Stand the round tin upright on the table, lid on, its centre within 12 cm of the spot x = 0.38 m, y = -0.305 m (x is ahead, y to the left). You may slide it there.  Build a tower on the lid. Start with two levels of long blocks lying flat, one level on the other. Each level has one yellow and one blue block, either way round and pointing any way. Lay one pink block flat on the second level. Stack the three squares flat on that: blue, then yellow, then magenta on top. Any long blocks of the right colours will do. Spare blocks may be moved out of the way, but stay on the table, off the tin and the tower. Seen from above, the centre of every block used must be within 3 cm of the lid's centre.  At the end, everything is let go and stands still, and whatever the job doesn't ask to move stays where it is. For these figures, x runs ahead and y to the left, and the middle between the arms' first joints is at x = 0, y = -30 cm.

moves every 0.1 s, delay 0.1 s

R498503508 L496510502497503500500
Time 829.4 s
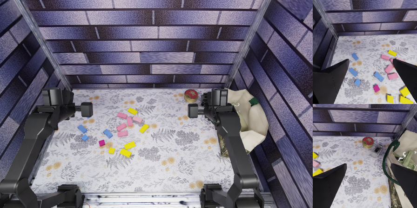C550 R559655377499565576600498503087 L410650374501562579600502497086

R496507516500501501500 L492521504494507500500
R493512529500502501489 L487539508489513501496
R491515539500503501489 L482552511486517502500
R488520550500503501487 L479560512484519503495
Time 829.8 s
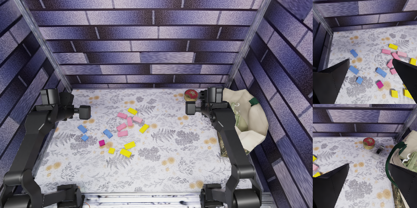C550 R556659385499565576600499502075 L406661376510570571599501485082

R485523556500503500492 L477563513484520504500
R485525560499504500485 L477564514484521506500
R485524560499504500500 L476563513484521508500
R489525560500504500484 L477560512485520508494
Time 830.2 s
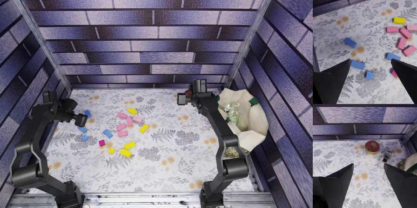C550 R550671410503566575600499497047 L395689381523586545589500455081

R492527559500504500500 L478557512486519508494
R502531557500503500485 L483543509490515507500
R510534555500503500500 L488531507493510506500
R521538551500503500487 L494515504497505503500
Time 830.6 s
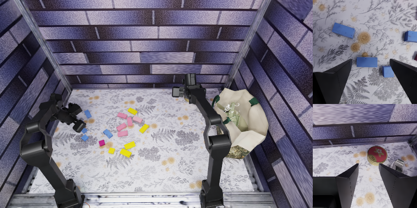C550 R550685433507567574600498492027 L389708384523594527577499437075

R526539546500503500500 L497505501
R531539541500502500490
R534538537500502500500
R527534529500501500494
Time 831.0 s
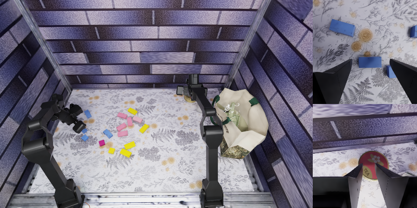C550 R560700448509567573599499489020 L388709384523594525576499435075

R518531522
R507523514
R503518508
R501510503
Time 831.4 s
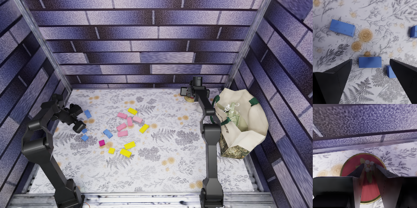C550 R566710455510566574599499488018 L388709384523594525576499435075

R500507500
R500507499
R500506499
R500508498
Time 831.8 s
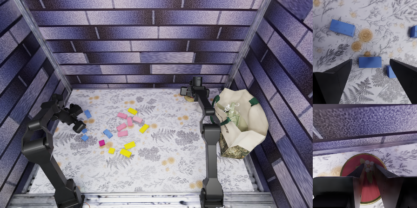C550 R566710456510565575599499488018 L388709384523594525576499435075

R500508498
R500508498
R500507498
R496508494
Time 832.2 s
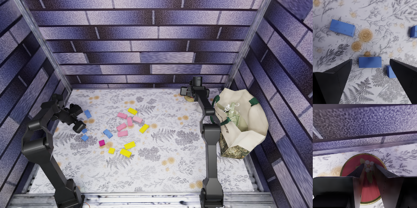C550 R566710456510565575599499488018 L388709384523594525576499435075

R492508489
R490509486498499500500
R490509486498498500500
R490508486498497500500
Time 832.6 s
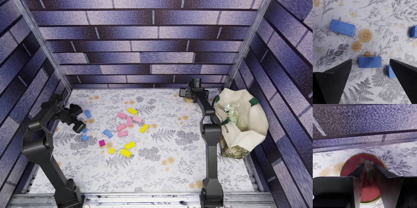C550 R564710453510565575599499489017 L388709384523594525576499435075

R490508487498497500500
R489509486498498500500
R489509486498498500500
R490509486
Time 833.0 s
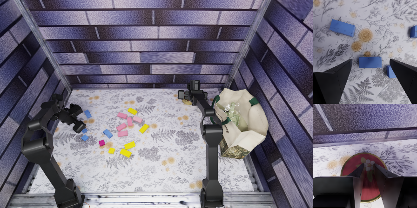C550 R560710448507565576600498492017 L388709384523594525576499435075

R490509486498498500500
R489510486498497501500
R490508486498497500500
R490509486498498500500
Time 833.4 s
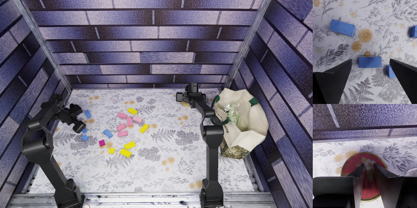C550 R556710443505565576600499495017 L388709384523594525576499435075

R490509486498498500500
R490508486498498500500
R490509485498497500500
R489508485498497500500
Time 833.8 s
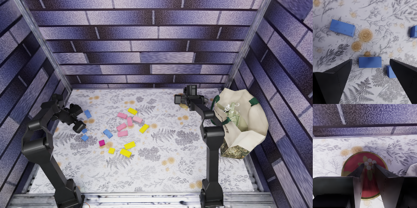C550 R553710439503565576600499497017 L388709384523594525576499435075

R489508486498498500500
R490508486498498500500
R490508486498497500500
R491508485498497500500
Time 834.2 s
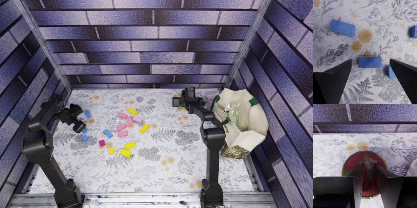C550 R549710435501564576600499500017 L388709384523594525576499435075

R490508485498497500500
R489508485498497500500
R490507486498498500500
R490508486498498500500
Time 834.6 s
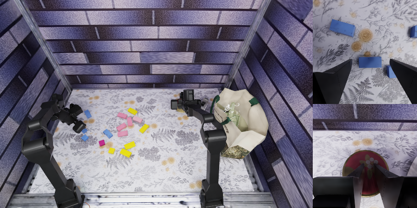C550 R546710430498564577600499504017 L388709384523594525576499435075

R490507486498497500500
R490507485498497499500
R490508485497497499500
R489508485498497500500
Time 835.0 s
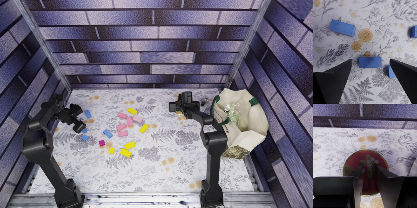C550 R542710425495564576600499507017 L388709384523594525576499435075

R491508486
R491509486498497500500
R490509485497497500500
R490508485498497500500
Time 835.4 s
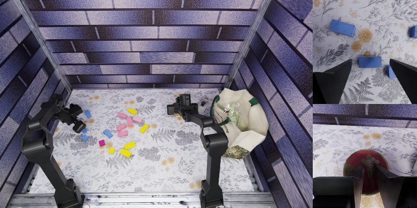C550 R539710421493564577599499510017 L388709384523594525576499435075

R490508485498497500500
R490508485498497499500
R490508485498497499500
R490508485498497499500
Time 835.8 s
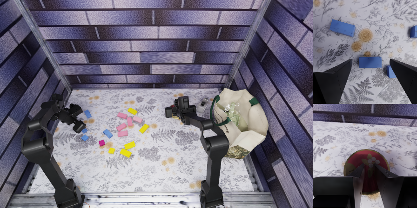C550 R534710416490564576599499514017 L388709384523594525576499435075

R491507485498497500500
R490507484497496500500
R491507485497497500500
R491507486498497499500
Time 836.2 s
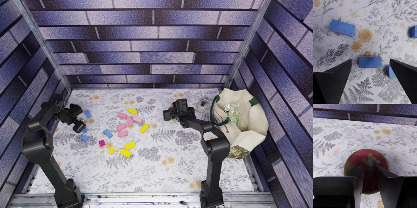C550 R531710412487564576598499518017 L388709384523594525576499435075

R491507486498497499500
R491508485498496499500
R490507484498496500500
R491507485498497500500
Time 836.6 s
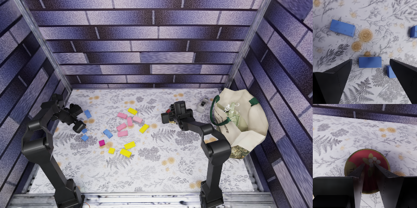C550 R528710407484564575598499522017 L388709384523594525576499435075

R491507485498497500500
R491508485498497499500
R490507485498496499500
R490506485498496500500
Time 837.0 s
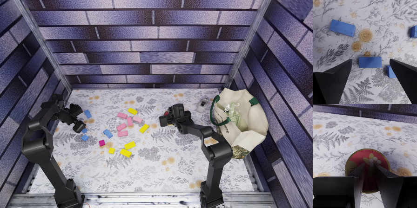C550 R524710403481564575597499526017 L388709384523594525576499435075

R491506486498497500500
R492506486498497499500
R491505485498496499500
R491506485498496499500
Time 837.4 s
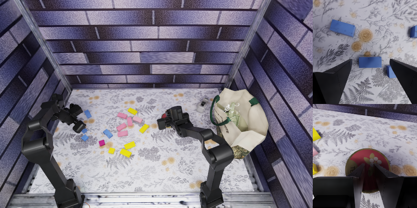C550 R520710398478564574595499530017 L388709384523594525576499435075

R490507485498496500500
R492507486498496500500
R492506486498496499500
R491506485498496499500
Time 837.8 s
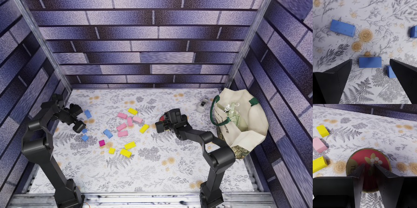C550 R517710394474564572594499535017 L388709384523594525576499435075

R491507484498496499500
R491506485498496499500
R492506486498497499500
R492505487499497500500
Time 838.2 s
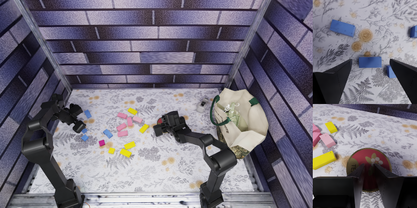C550 R513710389471564571592499539017 L388709384523594525576499435075

R492505486498496500500
R491505485498496499500
R490505485498496499500
R492506486498496499500
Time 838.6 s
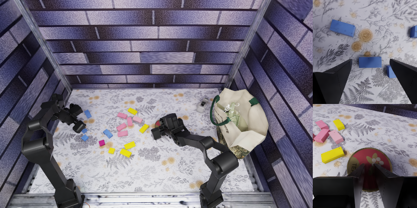C550 R509710384467565569590499544017 L388709384523594525576499435075

R493506486498496499500
R492506486499496499500
R491505485499496499500
R492505485498495499500
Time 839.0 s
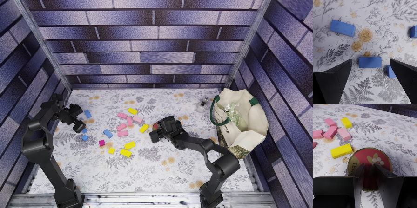C550 R506710380464564567588499548017 L388709384523594525576499435075

R493506486498496499500
R493505487499496500500
R492505486499496500500
R492506485498496499500
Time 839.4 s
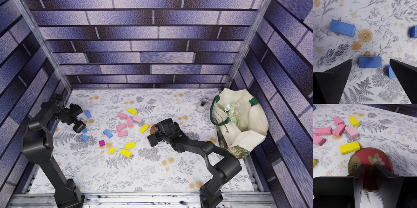C550 R503710376460564565585499553017 L388709384523594525576499435075

R491506485498495499500
R493505487499496499500
R493506487499496499500
R492505486498496499500
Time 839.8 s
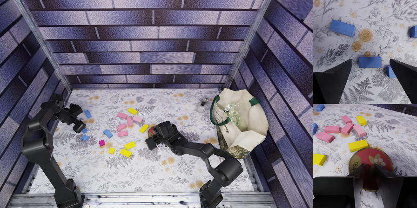C550 R499710371456564563582499558017 L388709384523594525576499435075

R491505486498495499500
R491505485499495499500
R494506487499496499500
R494506486498496499500
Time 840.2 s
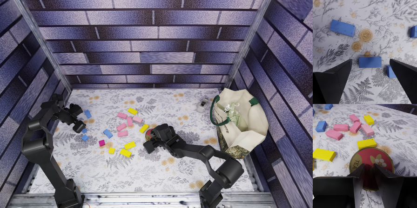C550 R495710367453564561578499562017 L388709384523594525576499435075

R493505486498496499500
R492505485498495499500
R492506486499495499500
R493505487499495499500
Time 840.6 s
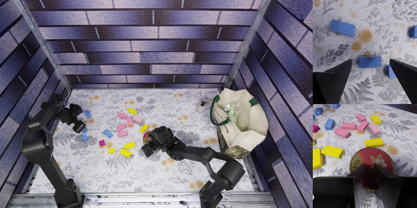C550 R492710362449564558575499566017 L388709384523594525576499435075

R497505491498497499500
R500484495
R502465497
R500471499
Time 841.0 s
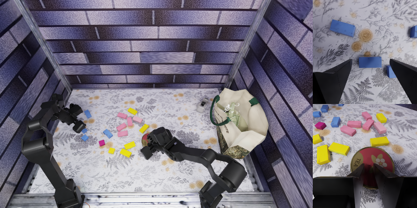C550 R491708359449567554572500569017 L388709384523594525576499435075

R499488501
R501504500
R500503500
R500500500
